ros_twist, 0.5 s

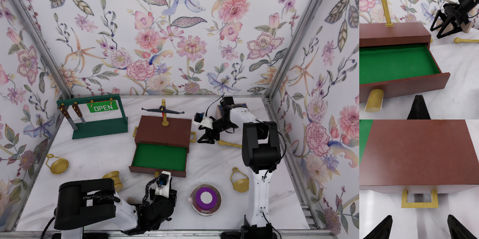R 440 -154 56, 9 69 -72, 99 -12 0, 73. L 216 -16 54, 92 -29 -25, -29 -96 4, 0. Camera -144 -53 865, 64 0 -77, -1 -100 0

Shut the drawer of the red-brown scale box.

right_twist: {linear: {x: 0.000, y: 0.000, z: 0.000}, angular: {x: 0.00, y: 0.00, z: 0.00}}
right_gripper: {position: 0.073}
left_twist: {linear: {x: 0.001, y: -0.003, z: -0.004}, angular: {x: 0.00, y: 0.00, z: 0.01}}
left_gripper: {position: 0.000}
